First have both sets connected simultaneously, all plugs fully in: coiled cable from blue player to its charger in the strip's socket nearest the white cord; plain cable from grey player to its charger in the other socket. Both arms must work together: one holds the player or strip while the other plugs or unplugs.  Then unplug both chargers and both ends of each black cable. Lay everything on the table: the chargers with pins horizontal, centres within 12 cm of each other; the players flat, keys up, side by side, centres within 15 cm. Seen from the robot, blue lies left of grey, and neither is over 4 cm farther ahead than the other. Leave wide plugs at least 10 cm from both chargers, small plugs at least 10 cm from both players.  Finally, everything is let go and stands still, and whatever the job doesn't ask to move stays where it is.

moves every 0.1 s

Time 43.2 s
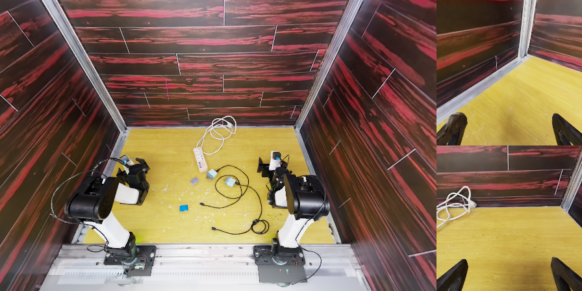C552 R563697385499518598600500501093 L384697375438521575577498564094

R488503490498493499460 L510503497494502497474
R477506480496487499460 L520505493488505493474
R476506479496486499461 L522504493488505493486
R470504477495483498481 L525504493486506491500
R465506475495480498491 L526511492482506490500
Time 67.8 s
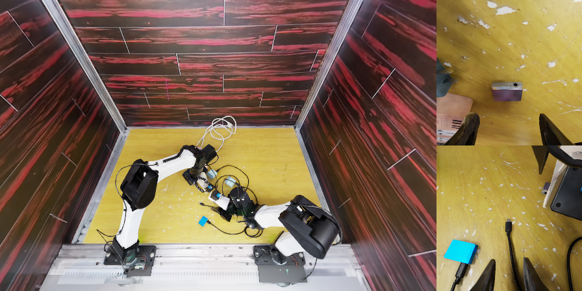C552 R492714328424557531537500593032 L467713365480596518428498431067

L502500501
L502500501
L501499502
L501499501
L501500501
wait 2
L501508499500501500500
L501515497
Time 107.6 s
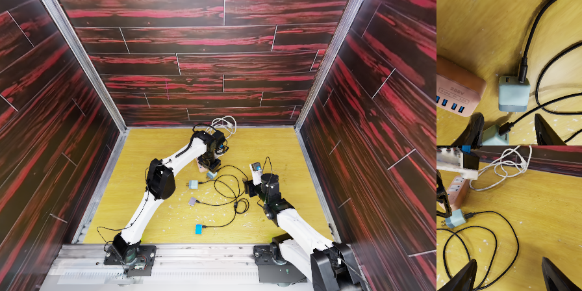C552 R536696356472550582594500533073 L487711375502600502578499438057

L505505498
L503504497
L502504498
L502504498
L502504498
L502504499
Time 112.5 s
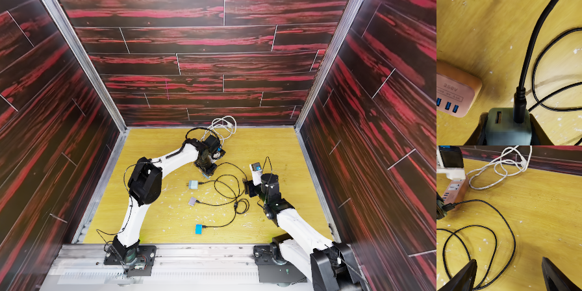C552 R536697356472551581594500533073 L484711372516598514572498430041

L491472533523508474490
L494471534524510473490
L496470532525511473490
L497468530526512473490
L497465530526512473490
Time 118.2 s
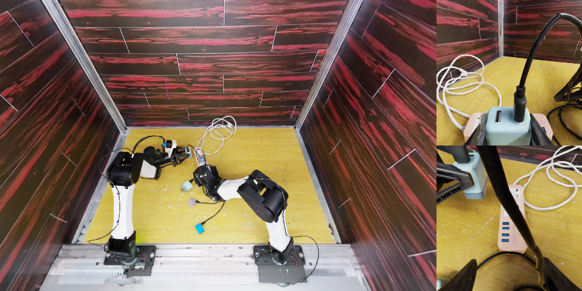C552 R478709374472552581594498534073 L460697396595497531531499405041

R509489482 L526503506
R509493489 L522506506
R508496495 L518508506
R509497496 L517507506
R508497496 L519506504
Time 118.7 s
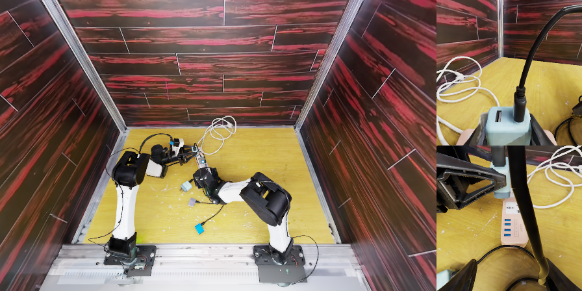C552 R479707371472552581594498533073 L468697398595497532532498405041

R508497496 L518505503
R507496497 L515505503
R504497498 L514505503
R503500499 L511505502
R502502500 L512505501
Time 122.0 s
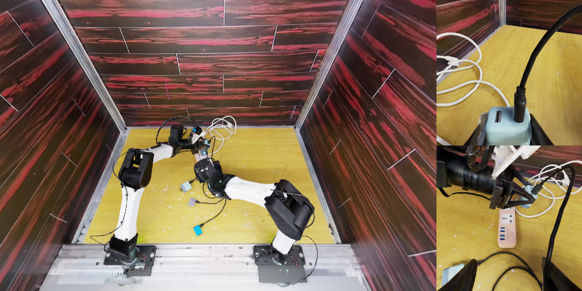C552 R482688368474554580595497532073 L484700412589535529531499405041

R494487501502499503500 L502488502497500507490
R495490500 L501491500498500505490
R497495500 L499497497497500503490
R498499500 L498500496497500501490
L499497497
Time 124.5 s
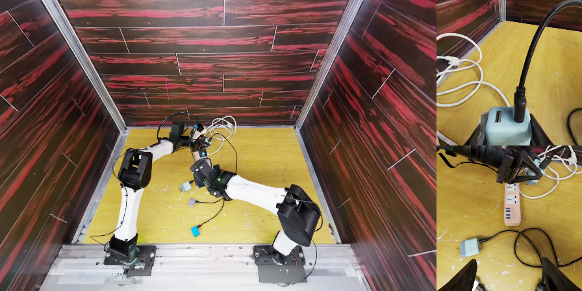C552 R483685357476568570595500532073 L484697412588539528531498405041

R510502486493500496500
R509502488495500497500
R508502491496500497500
R507502494498500498500
R506501496
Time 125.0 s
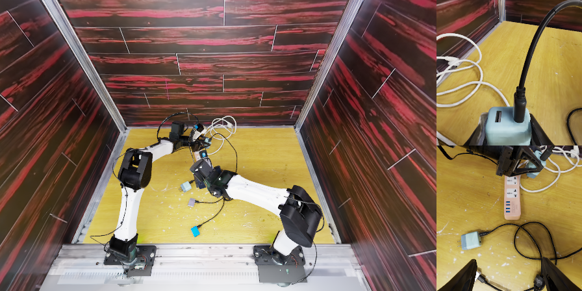C552 R484685355477571567595500533073 L484697412588539528531498405041

R506501496
R506501496
R506501497
R505503497
R503505498
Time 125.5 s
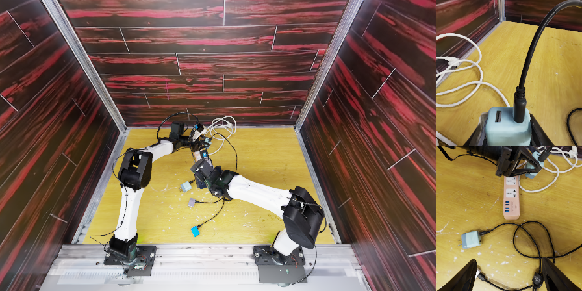C552 R485684355477571567595500533073 L484697412588539528531498405041

R503505499
R502505499
R502504499
R501503499
R501502500
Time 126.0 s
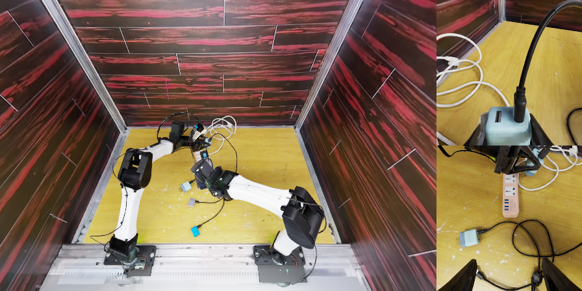C552 R486685354478572566595499533073 L484697412588539528531498405041

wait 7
R497510512503500501500
R494519523507500502500
R492525530509500502500
R489528537511500503500
R486524541513500504500
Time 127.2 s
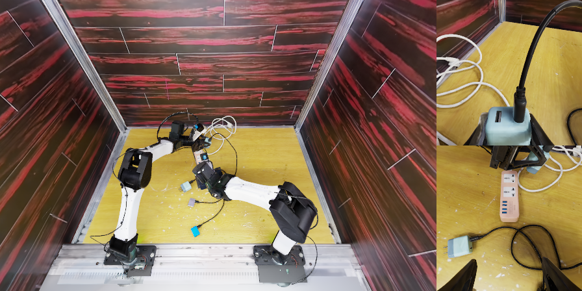C552 R484695360477568570594498533073 L484697412588539528531498405041

R485518541514500506500
R485517542516500506500 L495501493502499495490
R486517542516500507500 L490500487504499489490
R487514538515500506500 L489500483504500487490
R488516537512500505500 L486486482507500482490
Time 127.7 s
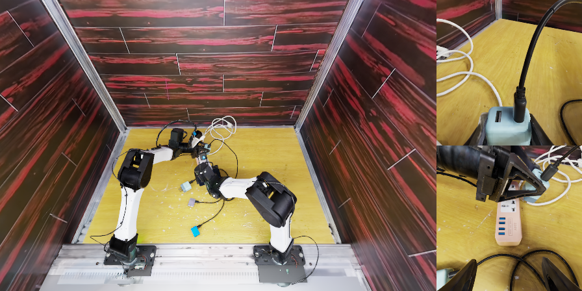C552 R481706373475558578594498533073 L483705407590534527531493405041

R487516536509499504500 L484468487513499478490
R488513531506499503500 L486464489513499480490
R487510529505499504500 L487463488514499479490
R485505526505499505500 L487464487514499479490
R486505523504498504500 L487472486512499482490
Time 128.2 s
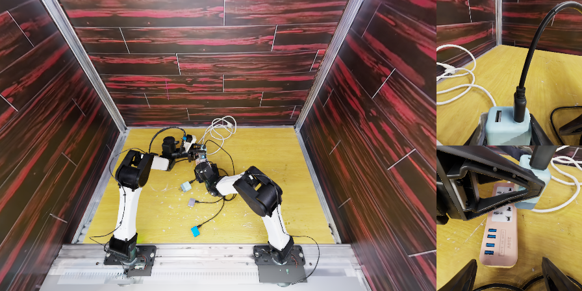C552 R478714382475554580595497532073 L478699402595509530530496405041

R488508520503498503500 L489484490508499487490
R491509517503499502500 L491496493504498492490
R491508516503499503500 L493504495501498495490
R492506514502499502500 L493507496499498497490
R493505512502499502500 L494510498498497498490
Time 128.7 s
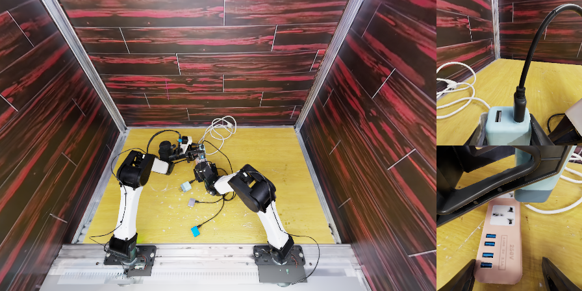C552 R477718385474554580595497532073 L477695400596498529529501404041

R493505511502499503500 L494513499497497499490
R494506510502499502500 L494515499497497499490
R495505509 L494517500497497499490
R495502509 L494517500497497500490
R495499509502499503500 L494513500497497500490
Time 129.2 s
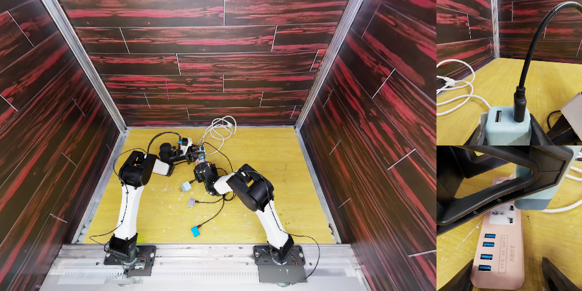C552 R477720385474554580595497532073 L477698400596498528528500404041

R495498509502499502500 L493509501498496500490
R495499508502499502460 L494507501498496499490
R495500508502499502460 L494507501498496500490
R496500507501499502460 L494507501497497500490
R498500505501500501460 L494508500497497500490
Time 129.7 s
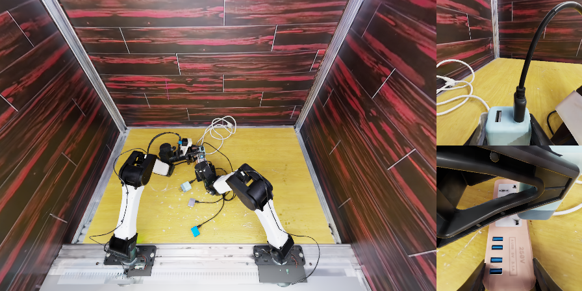C552 R475720387472552581594499533048 L477699399596498528528500404041

R500500503501500501460 L494507500497497500490
R501500502500500500460 L496506501498497500490
L498502502
hold
hold
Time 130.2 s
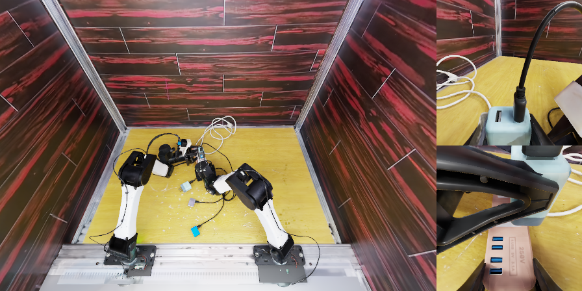C552 R475720387472552581594499534048 L476700399595498531531499405041

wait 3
R502501498
R502501496500502500490
R503501494
R504501492
R504501492
R504501493
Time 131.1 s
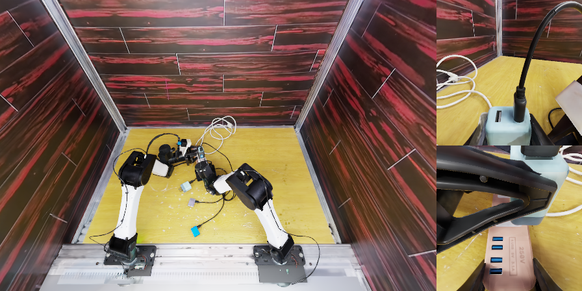C552 R475720387471552581594499534048 L476700400595498531531498405041

R505501493
R505501493500503499490
R505501494500503499490
R506501495499503499490
R505501497
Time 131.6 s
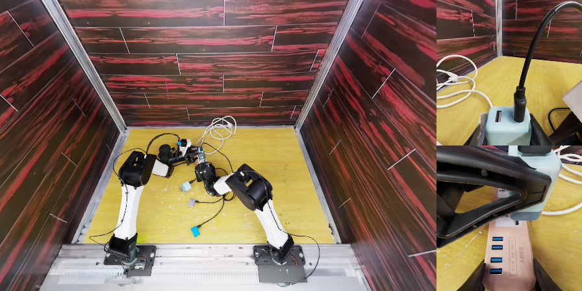C552 R476720386472550582595500532048 L476700400595498531531498405041

R504501498
R502501499
R502501499
hold
hold
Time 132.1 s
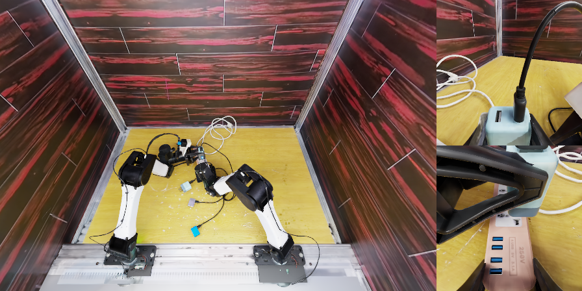C552 R476720385473551581595499532048 L476700400595498531531498405041

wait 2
L500502500
L499503500
L499504501
L498505501
L498505501
L497504502
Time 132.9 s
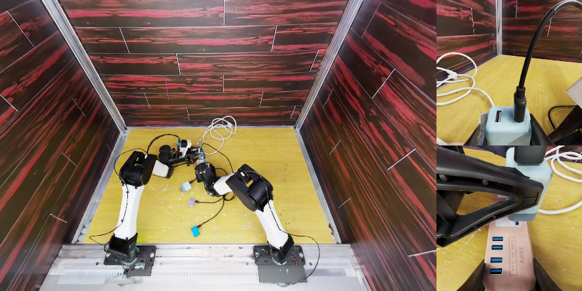C552 R476720385473552581595499532048 L475702399595499531531498405041

L497504502
L498504502
L498503502
L499502503
L499502503
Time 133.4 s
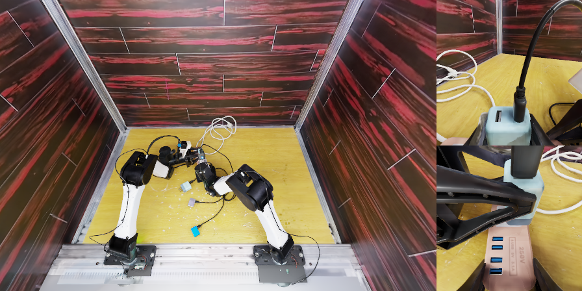C552 R476720385473552581595499532048 L475704399595499532532498405041

L499503503
L499505503
L499506503
L499506503
L499506504
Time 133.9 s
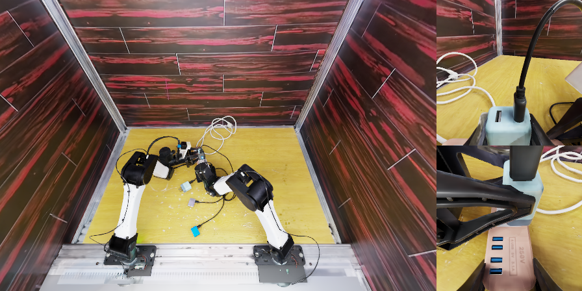C552 R476720385473552581595499532048 L475704399595497531532500405041

L499506504
L499506504
L499506503
L499506502497500500490
L499506501497500500490
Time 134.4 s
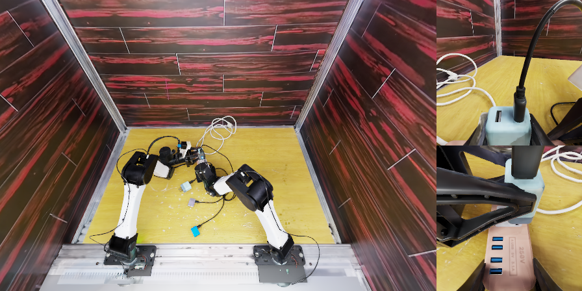C552 R476720385473552581595499532048 L475704400595497531531501405041

L499506501497500500490
L499506500
L499505500
L499505500
L499505500
L499505500
L499505500
L499505500
L499505500
L499505500
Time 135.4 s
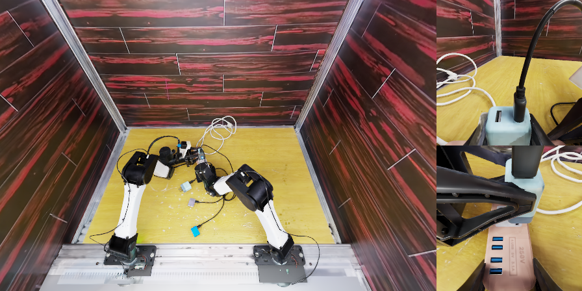C552 R476720385473552581595499532048 L475704400595496530530500405041

L499504500
L499504500
L499504500
L499503500
L499503500
L499503500
L500503500
L500503500
L500503500
L499503500
L499503500
L500500500
L500498501
L499498502
L499498502
L498498503
L498498503
L498499503
L498500502
L498500502
L499501502
L499502502
L498504502
L498505502
L498507502
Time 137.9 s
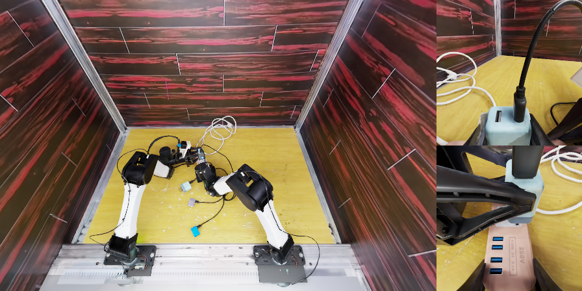C552 R476720385473552581595499532048 L475704400595497530530500405041

L498506502
L499506502
L499506502
L499506502
L499506502
L499506502
L499506502
L499506502
L499506502
L499506502
L499506502
L499506502
L499506502
L499502502
L499497501
L500494501
L500490501
L500491502
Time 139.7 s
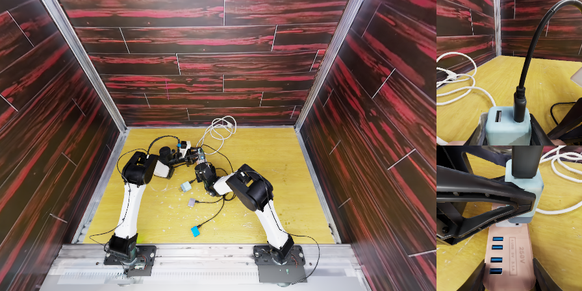C552 R476720385473552581595499532048 L475704400595497530530499405041

L499491502
L499492502
L499493502
L499492502
L499492502
L499492502
L499492502
L499492502
L499492502
L499492502
L499492502
L499492502
L499492502
L499492502
L499492502
L499492502
L499496502
R500500499 L500498501
L499499501
R500500498 L499500501
R501500498
R501500497
R501500497 L500500501
R501500497 L499501501
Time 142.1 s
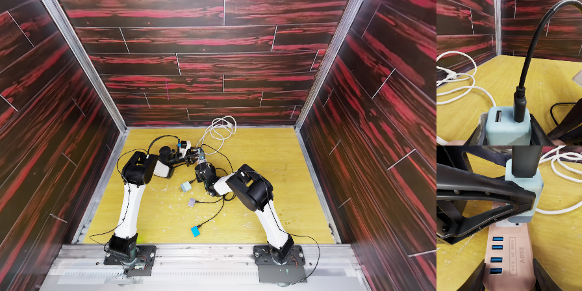C552 R476720385473551581595499532048 L475704400595497530530499405041

R501500497
R501500497 L500501501
R501500498 L499502501
hold
L500493501504499500490
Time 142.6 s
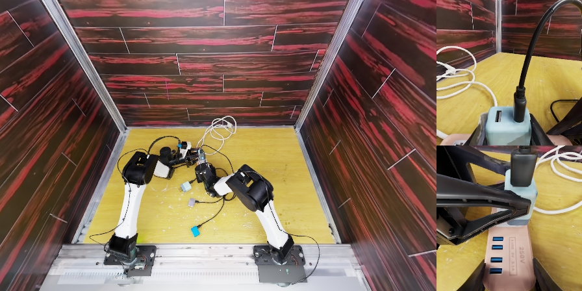C552 R476720385473551581595500531048 L475707400595499530530496405041

L500493501504499500490
L500493501503499500490
L500493501503499500490
L500493501
L500493501
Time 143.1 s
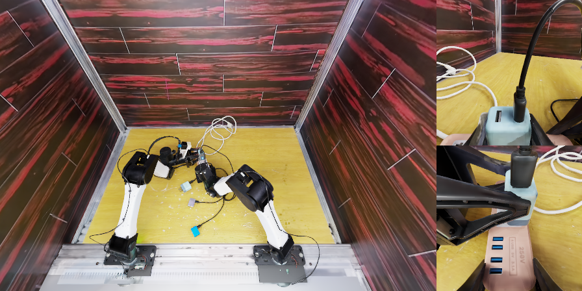C552 R476720385473551582595500531048 L475707400595499530530497405041

L500493501
L500493502
L500493502
L500493501
L500493501
L500494502
L500494502
L500495502
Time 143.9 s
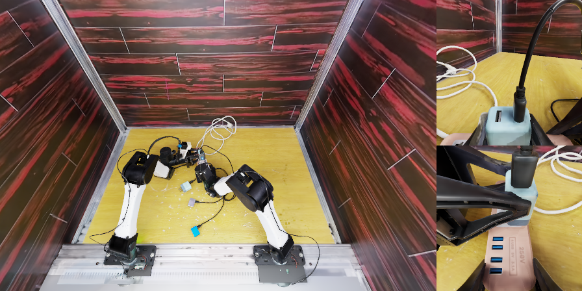C552 R476720385473551582595499532048 L475707400595499531531497405041

L500495502
L500495502
L500495502
L500495502
L500495502
L500495501
L500495501
L500495501
L500495501
L500500501500500499490
L500505500498500500490
L500510499497501500490
L500515498496501501490
L500519497494501501490
L500524497493501501490
L500528496491501501490
L500533495490502502490
L500538494488502502490
L499542493487502502490
L499547493486502503490
L499551492484501503490
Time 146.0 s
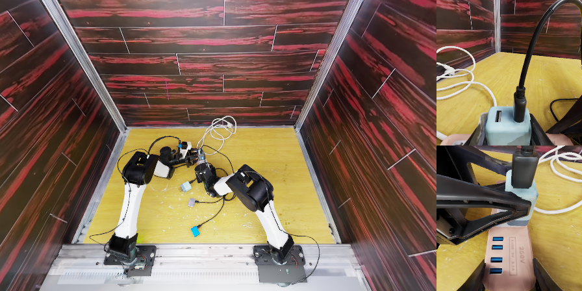C552 R476720385474552582595499531048 L475707400596499529529498404041

L499554491483501503490
L499557491482501503490
L498559490481501504490
L498561490480500504490
L498562489479500504490
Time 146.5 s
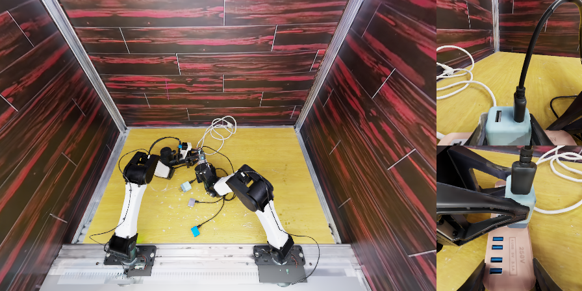C552 R476720385474552582595499531048 L475708400596499528528499404041

L498563489477500504490
L498564489477500504490
L498564489477500504490
L498564489477500504490
L498564489476500504490
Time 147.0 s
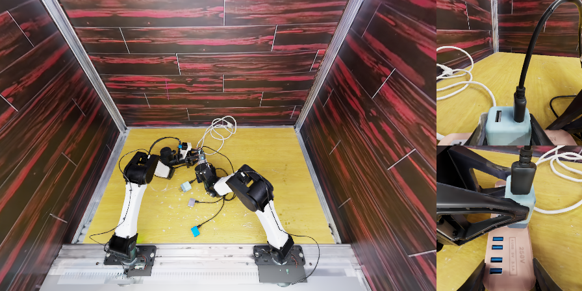C552 R476720385474552581595499531048 L475708400596498527527499404041

L498564489476499505490
L498564489476499505490
L498564489476499505490
L498564489476499505490
L498564489476499505490
L498564489476499505490
L498564489476499505490
L498564489476499505490
L498564489476499505490
L498564489476499505490
L500500500500500500490
hold
L500502500
L500504500
L500504500
L500503500498499500490
L500503500498497499490
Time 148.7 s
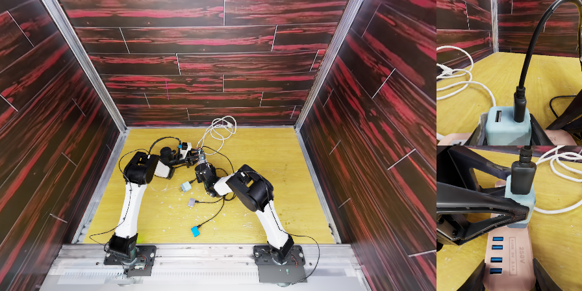C552 R476720385474552581595499531048 L475708400596498527527499404041

R500500500500500500524 L500503500498497499514
R500500500500500500524 L500503500498497500514
R500500500500500500521 L500503500499497500514
R498496502 L502501495
R497494503503500502500 L503498494
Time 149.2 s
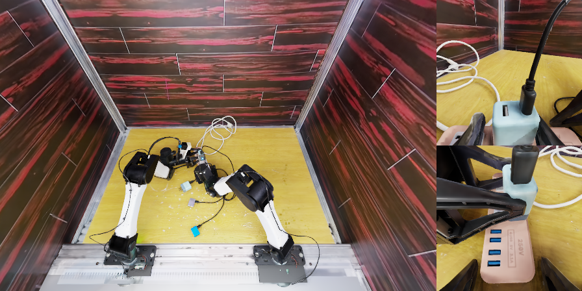C552 R477721384475554580595497531071 L474710402595500532532496405054

R497494503503500502500 L504497494502503499500
R497494503503500502500 L504496494502503499500
R500483495502500502500 L494494491503503499500
R504472486 L483493488502503499500
R506466482 L479492488502503500500
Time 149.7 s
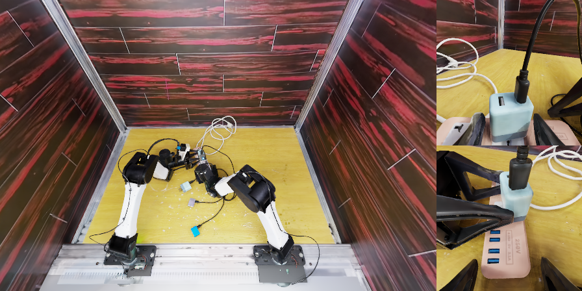C552 R478718383475553581595498531071 L471711400595500533532494406054

R507462475500500501500 L475486490502503502500
R509466470498500500500 L477481490502503505500
R513476465495500497500 L480482489502504507500
R517482462493500496500 L481485489500504511500
R519485460492500496500 L481491489497504514500
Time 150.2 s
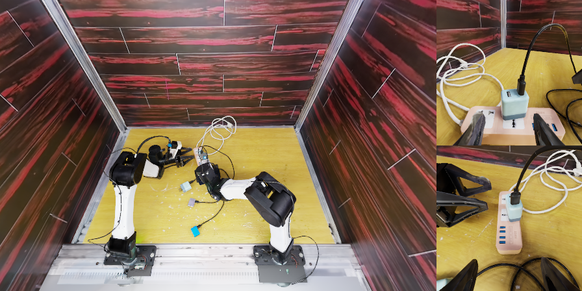C552 R481703372473552581595500532071 L461703398594506534534498406054

R521487458491500495500 L481496487494504516500
R516493468492501495500 L487502488494505512500
R519495469492501495500 L494510488493505508500
R524498466491501494500 L500515489494505504500
R529496460490501494500 L502512492495505502500
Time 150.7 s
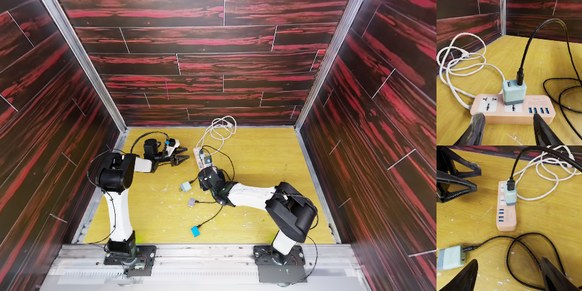C552 R487696360474559577595500532071 L457702396592519533534498406054

R533494460491500495500 L502505494498504500500
R537498461491501495500 L502502495499504500500
R539505464490501494500 L502500497500503499500
R529508471491500494500 L502499498
R524509475492499495500 L501498500
